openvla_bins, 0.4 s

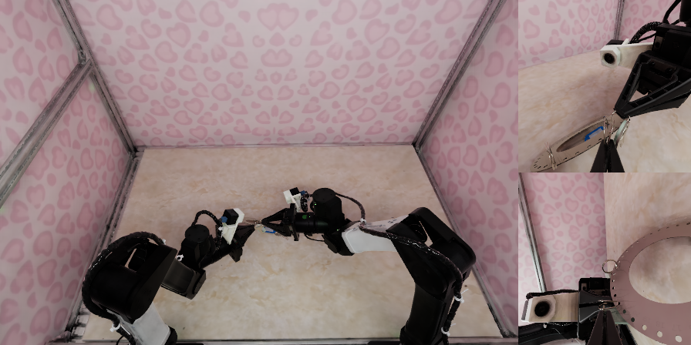R 22 142 859, -95 3 30, 25 65 71, 1. L -24 164 867, 77 -35 53, 63 51 -58, 2. Camera 879, -1 -64 -77

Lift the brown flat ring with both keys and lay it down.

128 128 128 128 129 129 0 128 128 129 127 127 128 0
